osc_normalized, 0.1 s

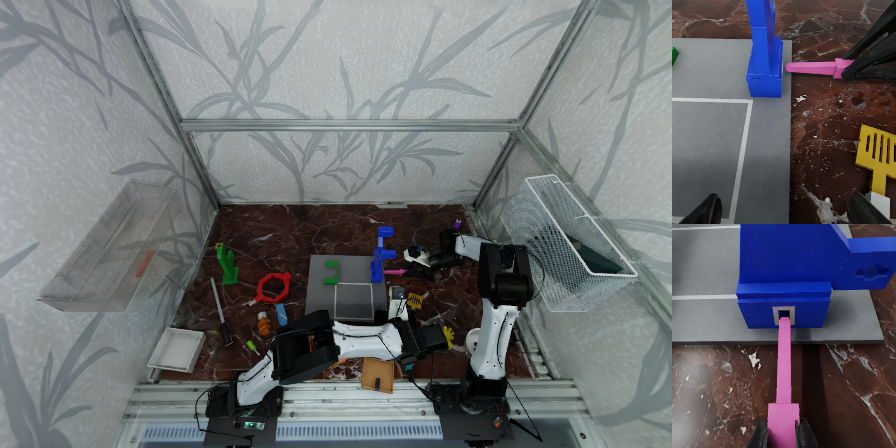R 383 -193 31, 1 81 -58, 100 -4 -3, 16. L 225 -109 84, 83 0 -56, 1 -100 0, 70. Camera -111 61 894, 64 -1 -77, -1 -100 0

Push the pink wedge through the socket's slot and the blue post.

[0.000, 0.000, 0.000, 0.000, 0.000, 0.000, 1.00, 0.000, 0.000, 0.000, 0.000, 0.000, 0.000, -0.51]
